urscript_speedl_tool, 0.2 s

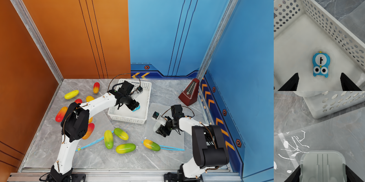R 152 857 429, -47 84 28, 51 0 86, 69. L -14 795 586, 39 81 44, 62 12 -77, 76. Camera 890, 1 76 65, 100 -1 0

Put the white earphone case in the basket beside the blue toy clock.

speedl(in_tool([0.155, 0.051, -0.154, -0.04, 0.01, 0.04]), a=5) # right
rq_move(98) # right
speedl(in_tool([-0.110, -0.070, -0.172, 0.12, -0.12, -0.28]), a=5) # left
rq_move(50) # left
